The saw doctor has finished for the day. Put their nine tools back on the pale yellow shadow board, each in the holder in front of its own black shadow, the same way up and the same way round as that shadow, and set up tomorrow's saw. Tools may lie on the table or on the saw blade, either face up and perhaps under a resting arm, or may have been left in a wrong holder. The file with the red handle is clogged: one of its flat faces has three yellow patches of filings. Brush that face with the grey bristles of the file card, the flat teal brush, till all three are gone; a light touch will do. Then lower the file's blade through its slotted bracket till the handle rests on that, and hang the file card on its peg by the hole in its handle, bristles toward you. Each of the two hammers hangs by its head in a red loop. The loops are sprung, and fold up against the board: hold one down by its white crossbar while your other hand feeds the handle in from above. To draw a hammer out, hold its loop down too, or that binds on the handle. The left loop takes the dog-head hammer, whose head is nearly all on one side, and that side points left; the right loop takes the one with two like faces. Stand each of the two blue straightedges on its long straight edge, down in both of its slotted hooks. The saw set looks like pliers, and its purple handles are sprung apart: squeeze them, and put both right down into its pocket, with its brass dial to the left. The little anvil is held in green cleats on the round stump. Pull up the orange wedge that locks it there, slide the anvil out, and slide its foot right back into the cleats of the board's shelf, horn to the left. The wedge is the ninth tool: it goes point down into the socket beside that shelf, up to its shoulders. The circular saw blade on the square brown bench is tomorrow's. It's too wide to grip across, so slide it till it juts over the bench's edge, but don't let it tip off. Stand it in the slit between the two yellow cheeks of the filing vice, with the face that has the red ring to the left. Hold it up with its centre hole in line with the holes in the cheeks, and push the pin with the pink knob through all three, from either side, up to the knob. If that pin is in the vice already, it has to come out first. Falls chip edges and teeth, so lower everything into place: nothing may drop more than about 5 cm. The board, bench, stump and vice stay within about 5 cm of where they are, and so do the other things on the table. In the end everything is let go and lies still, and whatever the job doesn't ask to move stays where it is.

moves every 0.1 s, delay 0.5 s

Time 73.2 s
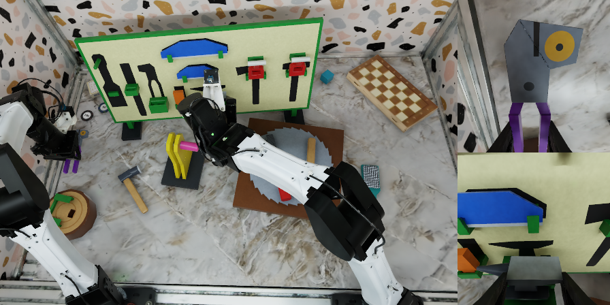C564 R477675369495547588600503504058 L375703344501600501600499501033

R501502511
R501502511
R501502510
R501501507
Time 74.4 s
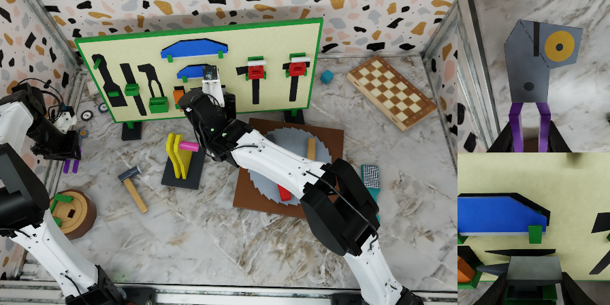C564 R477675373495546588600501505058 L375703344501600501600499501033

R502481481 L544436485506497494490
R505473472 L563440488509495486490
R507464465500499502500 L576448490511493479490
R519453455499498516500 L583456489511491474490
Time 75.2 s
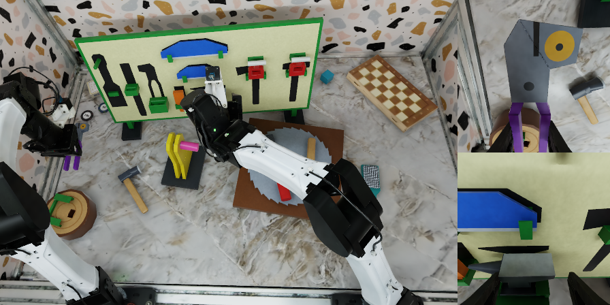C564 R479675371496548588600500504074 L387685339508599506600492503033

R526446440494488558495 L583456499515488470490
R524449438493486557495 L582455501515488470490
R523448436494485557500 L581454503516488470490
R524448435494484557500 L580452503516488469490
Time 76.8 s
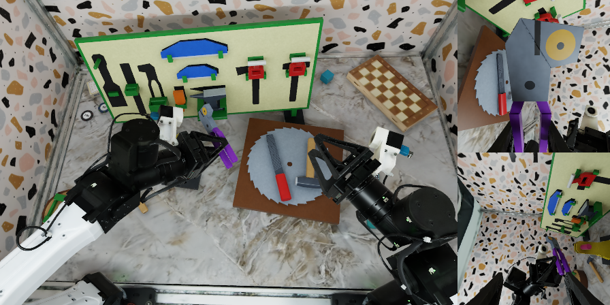C564 R525628311435495576501600507067 L488646322576538552541409507033

R496497493502496502500 L503447506511492481490
R497497495 L498456503509495485490
R499500498 L498463500507497488490
L499468499507498490490
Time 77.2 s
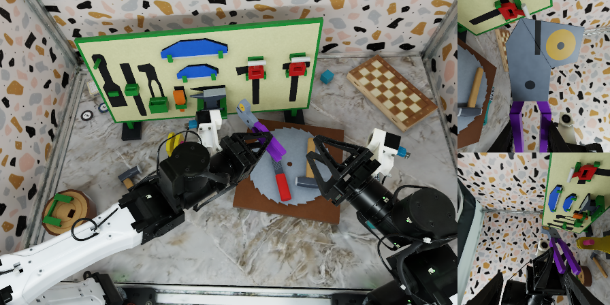C564 R524628310433494574497600505067 L508641322575518563522403502033

L500470498506498491490
L500473498506499492490
L500479497504500494490
L499487498503500496490
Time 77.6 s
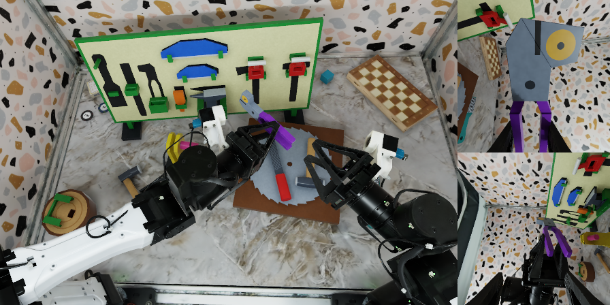C564 R523627308430491571495600507067 L510635324572508569512401498033

L499494498
L499497498
L499499498
hold
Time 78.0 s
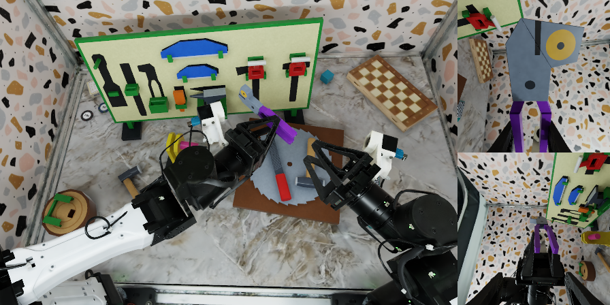C564 R523627308430491571495600508067 L510629324571501570506400495033

hold
hold
L500502499
L500504500
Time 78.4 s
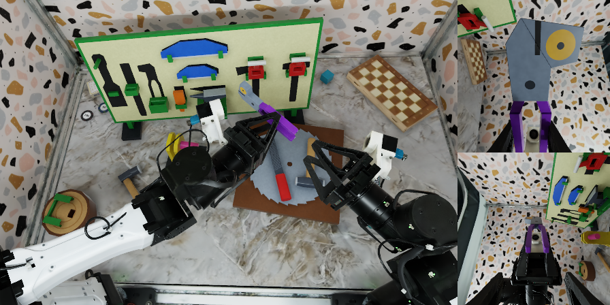C564 R523627308430491571495600508067 L510627324571497571504400493033

L501504500
L501504500
L500504500
L500504500
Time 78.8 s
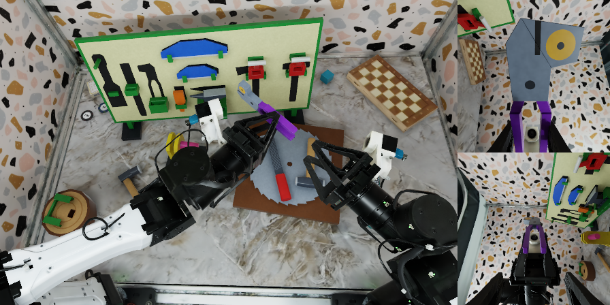C564 R523627308430491571495600508067 L510626324571497570503400492033

L500504500
L500504500
L500504500
L500504500
R493499507 L500504500
R487498514500499499500 L500504500
R482497521 L500503501
R481491522502499499500
R484481517506499501500
R487476513508500502500
R489477511508500502500 L502500498
R488477510507500502500 L505501495500504501490
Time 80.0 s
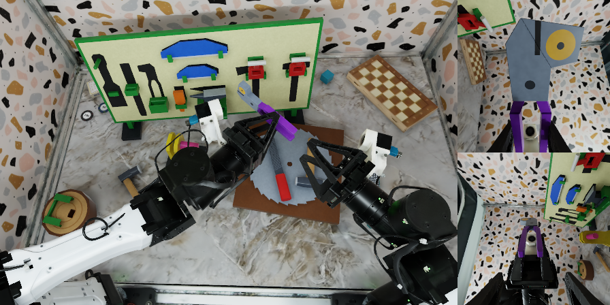C564 R521630310429494570496600504067 L510627324571497570503400492033

R491477506507500502500 L508502493499505501490
R494477503507500503500 L510504492499506502490
R496479502506500503500 L512506491499507502490
R496481502505500502500 L514506490499507502490
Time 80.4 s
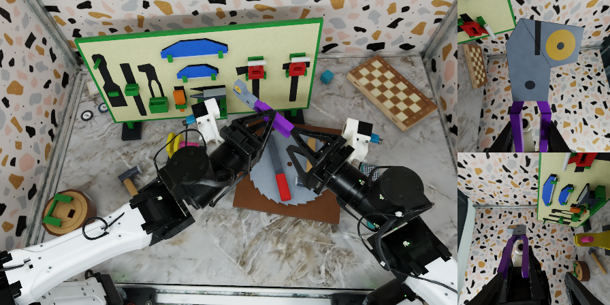C564 R516632317428498570498600501067 L508627326568497573504400493033

R496482501505500502500 L514506490499508502490
R496482501505500502500 L514506489499508502490
R496483501505500502460 L514506489499508502490
R496483502505500502460 L514506489499508502490
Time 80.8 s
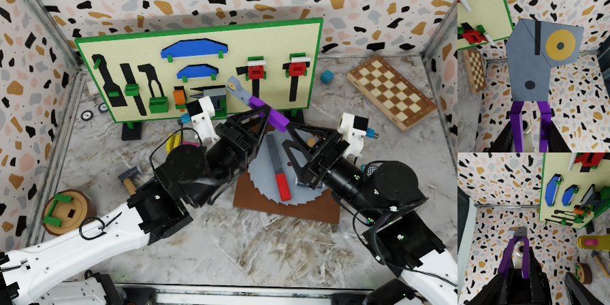C564 R514631319428497570498600502067 L506625327565496576503400492033

R496488502503500501460 L514504489499508501490
R497495501502499500473 L514502490500508501490
R497496500501499499484 L513502490500508501490
R497504500 L513501490500507500490
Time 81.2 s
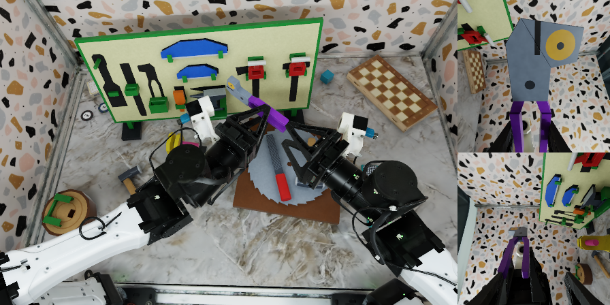C564 R514630319428496570498600503057 L506626327565496576503400493033

R498504501 L513501490500507501490
R498504501 L513501490500507501490
R498504500 L513501490500507501490
R498504501 L513501490500507501490
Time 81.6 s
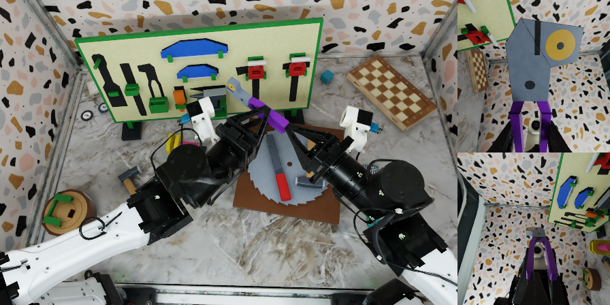C564 R514625319429490570495599509000 L506626327565498576504400493033

R498504501 L513501490500507501490
R498504501 L513501490500507501490
R498504501 L513501490500507501490
R498504501 L513501490500507501490
R498504501 L513501490500507501490
R498504501 L513501490500507501490
R502505497 L513501490500507501490
R505505494 L513501490500507501490
R508507491 L513501490500507501490
R510510490497500498500 L513501490500507501490
R510510491 L511501493500506501490
R507511494 L507502496500504501490
R504510497498499499540 L504501499
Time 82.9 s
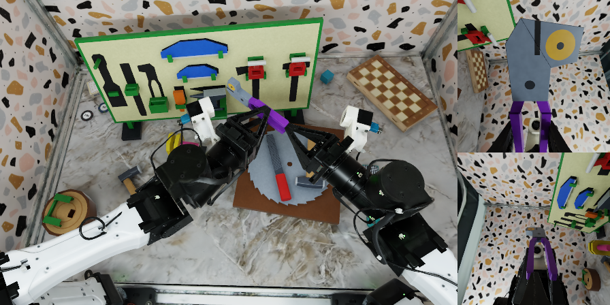C564 R514625319429490570495599509000 L506626327565498576504400493033

R503510499498499499540 L502502501
R502508500499499499540 L501503502
R501509500498499499540
R501509500498499499540 L500497501
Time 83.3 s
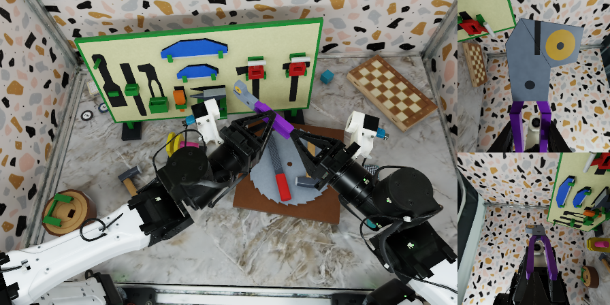C564 R516624316429491570496600509000 L509626324570497572504400493033

R501510500498499499522 L498492500501499497490
R500511500497499499506 L498490501501499496490
R500512501497500499500 L497489501502499496490
R500509501497500499500 L496490503502497496490
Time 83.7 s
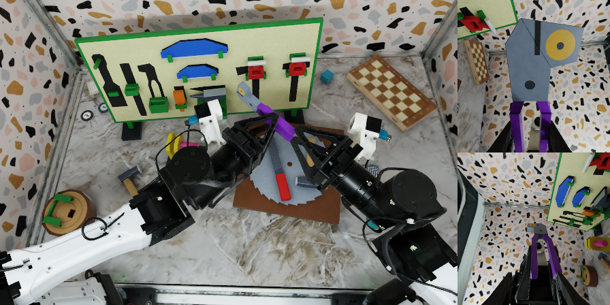C564 R517624315429491570496599509057 L510628324571500571506400494033

L487492513501492497490
R501498500 L485495515500491498490
R502495499 L487497513500492499490
R502495500 L489498511500493500490
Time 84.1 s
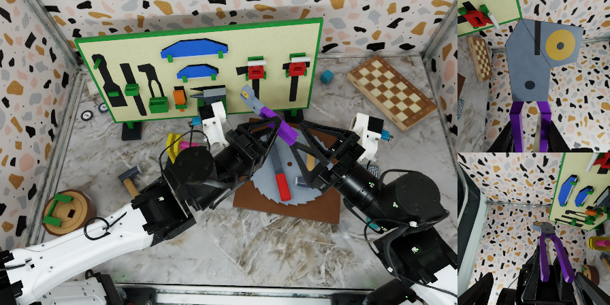C564 R517625314428490569496599510088 L512629322574501567507400494033

R502495500 L492498508500495500490
R501495499 L496498503
R500496499 L498498501
R500496499
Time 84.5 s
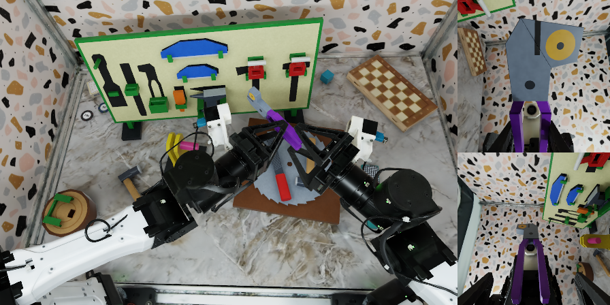C564 R516628315428494569497600506088 L513628321575498566504400493033

R500497500
R500497500
R500497500
R500497500
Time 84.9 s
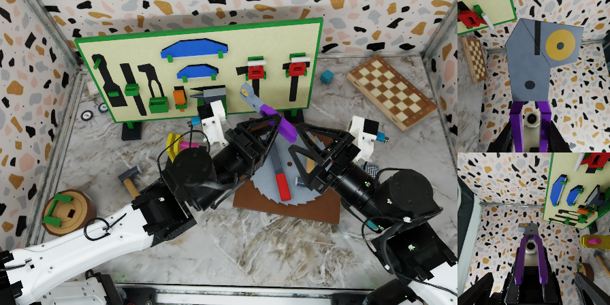C564 R517628315428493569497600506088 L511627323571498570504400493033

R500497500
R500497500
R500498500
hold
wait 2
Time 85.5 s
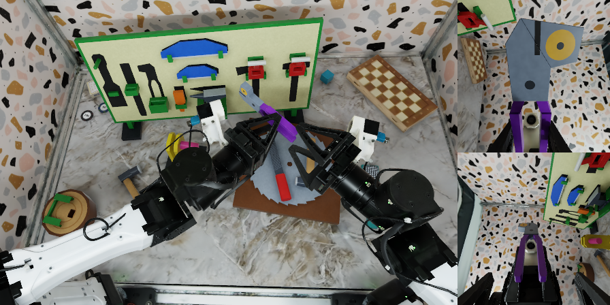C564 R517628315428493569497600506088 L511627323571498570504400493033

hold
R497499502
R495499504
R493499506501501501500
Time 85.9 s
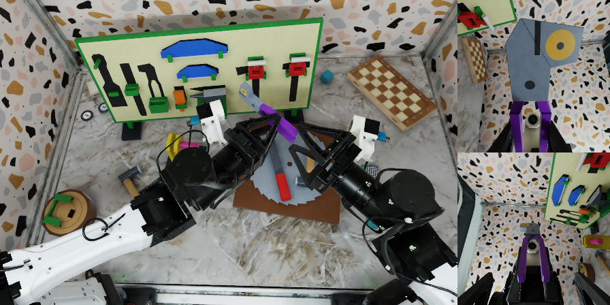C564 R517627315428493569497600507088 L510627323571498570504400493033

R492498507
R492498507
R493497508501502502500
R496494505502502502500
R498494503502501502500
R500496502
R500497501
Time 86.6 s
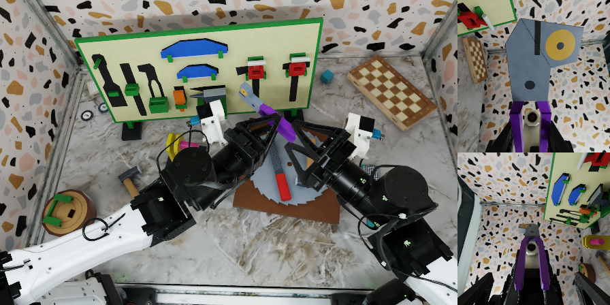C564 R515628317428494569497600506088 L510627323571498570504400493033

R499498501
R499499502
hold
hold
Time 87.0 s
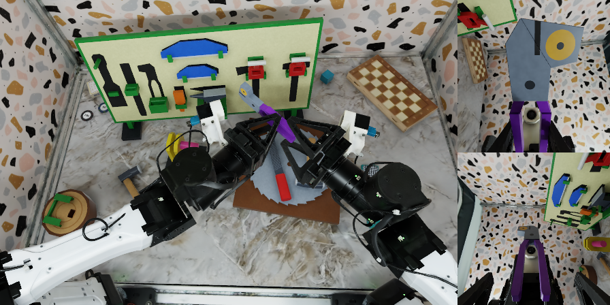C564 R514627318429493570496600507088 L510627323571498570504400493033

hold
hold
hold
hold
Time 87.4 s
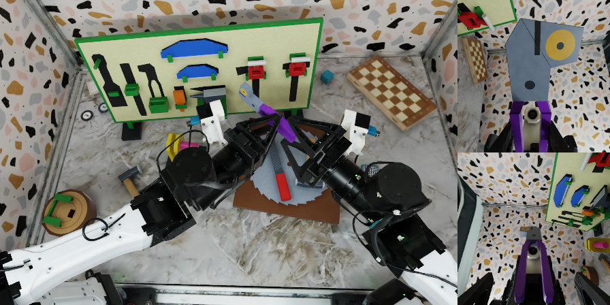C564 R514627319429492570495600507088 L510627323571498570504400493033

hold
R500501499500500500460
R500501500500500500460
R500501500500500500460
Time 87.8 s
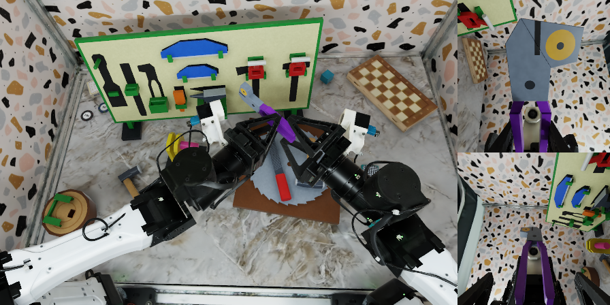C564 R513627319429491570495600508088 L510627323571498570504400493033

R501501500500500500460
R501501500499500500461
R501501500500500500468
R501501500500500500468
R501501500500500500468
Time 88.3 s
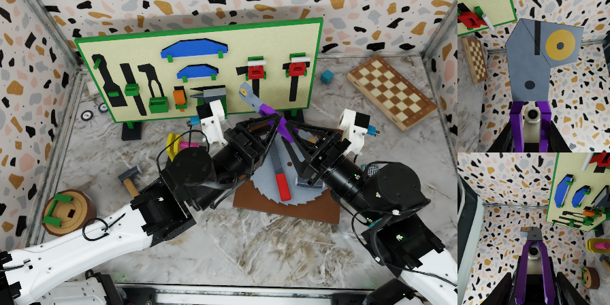C564 R513626319429491570495600508044 L510627323571498570504400493033

hold
hold
hold
hold
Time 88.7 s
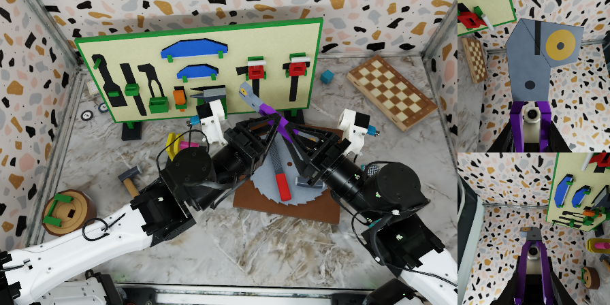C564 R513627319429491570495600508033 L510627323571498570504400493033

L500501500500500500540
L500501500500500500540
L500501500500500500540
L500501500500500500521
L500501500500500500517
L500501500500500500507
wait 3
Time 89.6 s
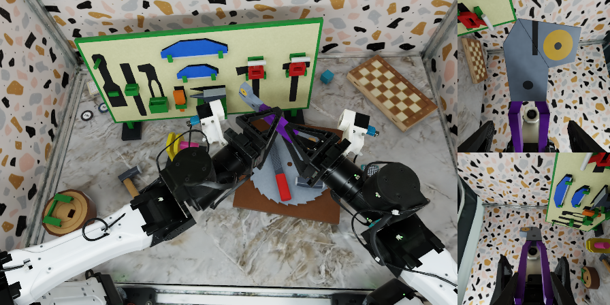C564 R513627319429491570495600507033 L510627323571498570504400493080

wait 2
L498502499500501500500
L496502497500502500500
R500499500507501493490 L495503495500504501500
R499499500514502486490 L494505494499506502500
R500500500528504474490 L497508494499507503500
R500499500539506464490 L499511495498508504500
R500499500549508454490 L502515496498509505500
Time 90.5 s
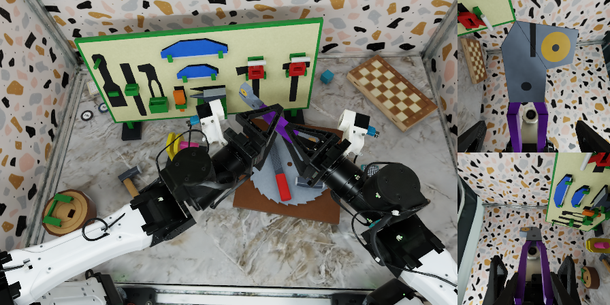C564 R513627318429491570495600507033 L510626323571498570504400493091

R500500500556508448490 L504517497497509505500
R500500500560509444490 L504517497497509506500
R500500500562509442490 L504517496497509506500
R500500500564509441490 L504516497497508506500
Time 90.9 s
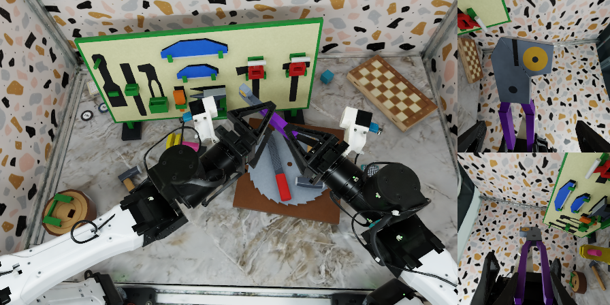C564 R513627318429491570514596526033 L507623323574495567501400491091

R500500500564510440490 L505515497498507505500
R500500500564510440490 L505513496498505504500
R500500500564510440490 L505512497498504504500
R500501501564510440490 L504512498498503504500
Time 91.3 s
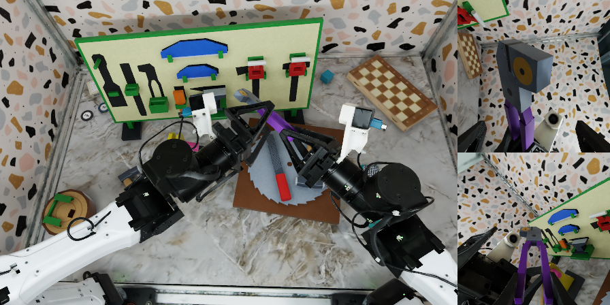C564 R513628318429492570557551564033 L507624323578496562502400491091

R500501501563510440490 L503512499498502504500
R500501501560509443490 L502511500498501504500
R500501501557509446490 L502510500499501503500
R500501501548507455490 L501507501
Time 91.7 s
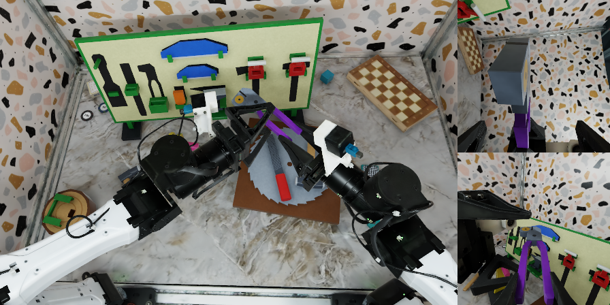C564 R514628319429492570570481568033 L507625323580497559502400491091

R500501501539506463490 L501505501
R499501501525504476490 L501505501
R499501500514502485490 L501505501
R499501501507501492490 L501505501
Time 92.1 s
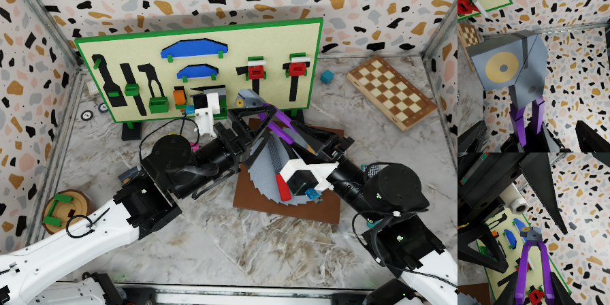C564 R514628319430491571537410525033 L508626322582499558505400492091

R500502501503501496490 L501503501
hold
hold
hold
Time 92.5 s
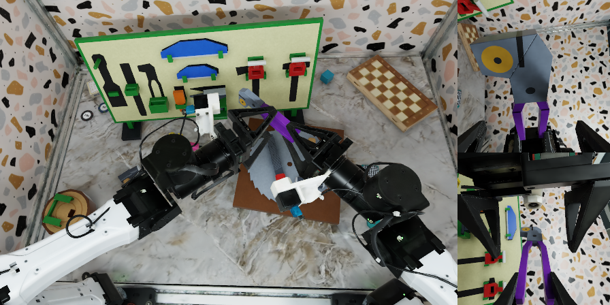C564 R515627319430491571510401497033 L508627322582500557505400492091

hold
hold
hold
hold
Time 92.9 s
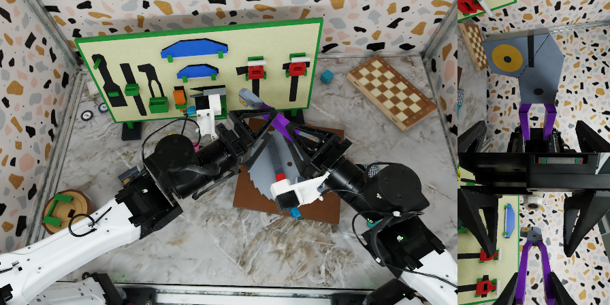C564 R515627319430491571505400492033 L508628322582501557506400492091

hold
hold
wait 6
L503498503500499499492
L506497505501498498492
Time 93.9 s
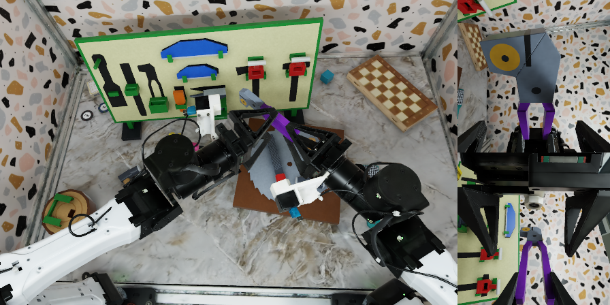C564 R515628320430491571504400492033 L508628322582501557506400492091

L509495508501498498487
L510489508502498497491
L506484506503498496495
L503483503503499496500
L501485500503499496500
L501487500502499497500
L501488500502499497460
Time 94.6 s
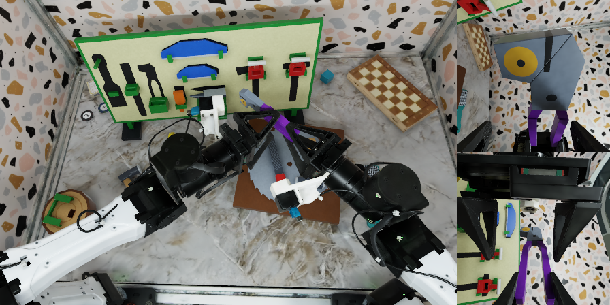C564 R515628320430492571504400493033 L510631324581503558508401494078

L501488500502499497460
L502490499501500497460
R500497499 L502497499500500499463
R500498499 L502498499500500499467
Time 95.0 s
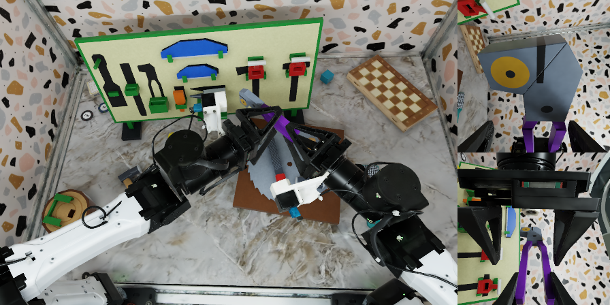C564 R515628320430492571505400493033 L511630325581502559507400493076

R500498499 L501498499500500499467
R500498499 L501498499500500499467
R500498499 L501498499
L501498499
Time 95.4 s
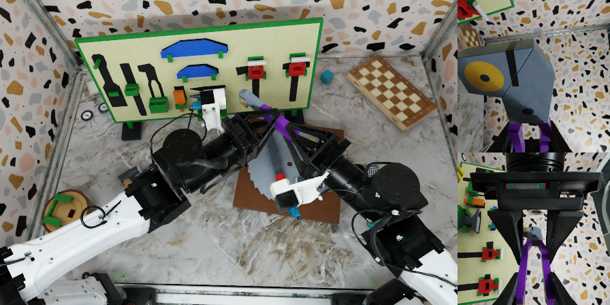C564 R515628320430492571504400493033 L511627326581499559505400492033

R500498499 L501498499
L501499499
hold
hold
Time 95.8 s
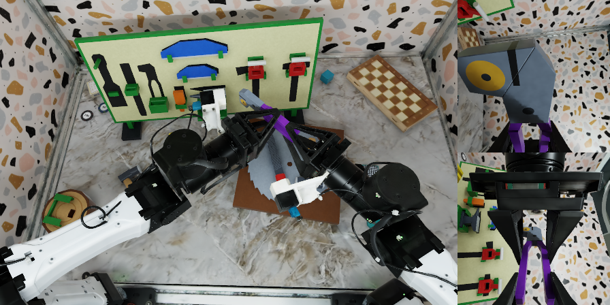C564 R515628320430492571504400493034 L511627326580499560505400492033

R499499499501499500540
R499499500500499500540
R499499500500499500540
R500499500500500500513
R500499500500500500508
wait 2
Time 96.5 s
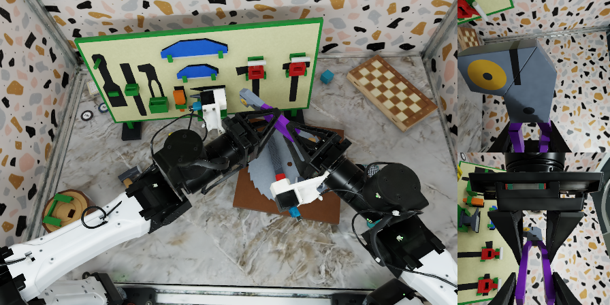C564 R515628320430492571505400493055 L511627326580498560504400492033

hold
hold
hold
hold
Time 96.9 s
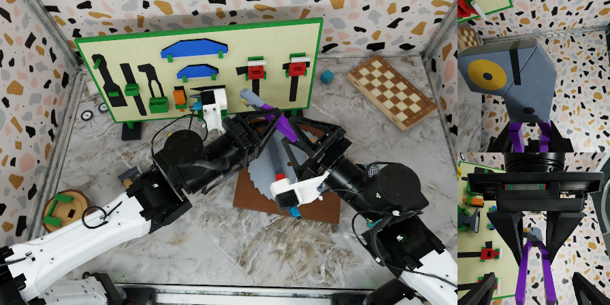C564 R515628320430492571505400493083 L511627326580498560504400492033

R506502495
R512503489
R517505484
R519511483
R518520486496500497500 L492504504501499505490
R517524488494500496500 L484508509502497510490
R510524493494500496500 L470515517503494519490
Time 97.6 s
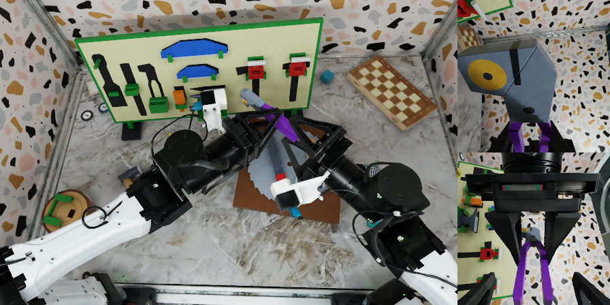C564 R515626319430491571505400492083 L511627326580498560504400492033

R504523498494499497500 L456519523504491525490
R500521502494499497500 L445521527506489531490
R499523505493500497500 L439523528507488535490
R500520505494501498500 L437528530507488539490
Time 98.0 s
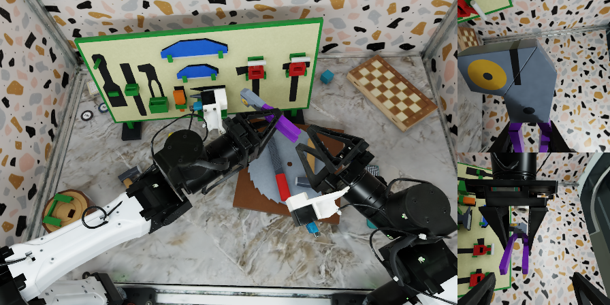C564 R521623312431486571507401487083 L511627326580499560505401491033

R500519505494501498500 L436532530506488541490
R500515504495501498500 L435534530506487542490
R500509503497501499500 L434533531506486542490
R501504502 L433534532506486543490
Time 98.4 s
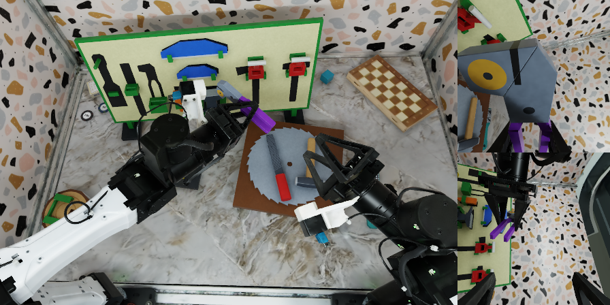C564 R523623309430486570507401486083 L498633335572513568529405488033

R501502501 L433534534505485543490
L432535536505485544490
L431533536505485543490
L434529533506486541490
